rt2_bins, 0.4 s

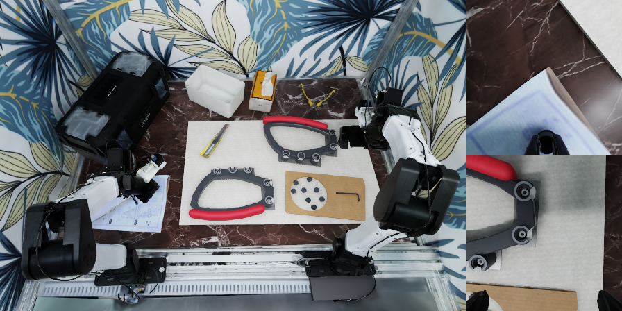R 346 -401 129, 32 -1 -95, -5 -100 -1, 92. L 265 263 26, 34 -31 -89, -64 -77 2, 13. Camera -114 6 887, 49 -1 -87, -4 -100 -1

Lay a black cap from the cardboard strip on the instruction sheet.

0 128 128 128 128 128 128 0 128 128 128 128 127 128 238
